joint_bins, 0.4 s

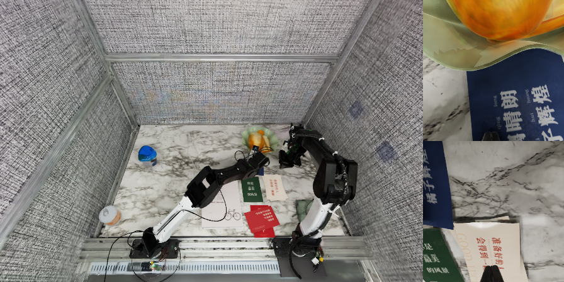R joints -5 109 87 -68 -11 6, 352 -306 95, 1 19 -98, -20 -96 -19, 0. L joints -54 149 119 -23 -25 -27, 421 -166 15, 66 -21 -72, -32 -95 -2, 0. Camera -128 68 889, 64 -1 -77, -1 -100 0

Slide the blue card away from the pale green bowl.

128 128 128 128 128 128 0 128 130 116 147 127 129 0
